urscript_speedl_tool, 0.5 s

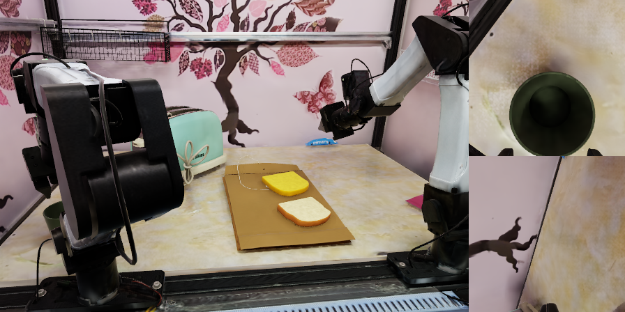R 273 251 958, -29 46 84, 31 87 -38, 0. L -322 262 547, -33 86 40, 77 0 64, 47. Camera 399, 0 34 94, 100 0 0

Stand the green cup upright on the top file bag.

speedl(in_tool([0.000, 0.000, 0.000, 0.00, 0.00, 0.00]), a=5) # right
rq_move(255) # right
speedl(in_tool([0.001, -0.001, 0.000, 0.01, 0.01, -0.01]), a=5) # left
rq_move(122) # left
